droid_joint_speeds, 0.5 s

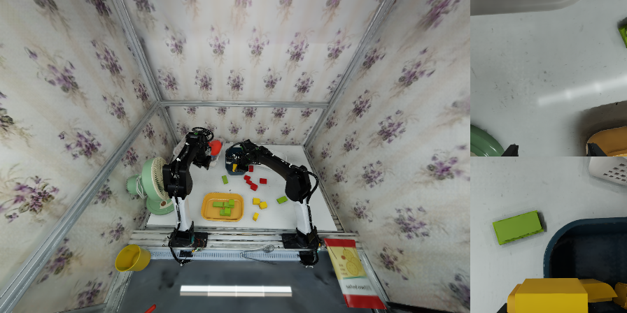R joints 35 125 110 -48 -18 -51, 394 51 131, 18 53 -83, 98 -2 20, 42. L joints -8 116 111 -86 1 10, 374 256 155, -1 -1 -100, -28 -96 1, 43. Camera -148 66 854, 66 -1 -75, 1 -100 2

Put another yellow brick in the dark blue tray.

[-0.04, 0.55, 0.73, -0.06, 0.03, -0.09, 1.00, 0.00, 0.00, 0.00, 0.00, 0.00, 0.00, 0.52]
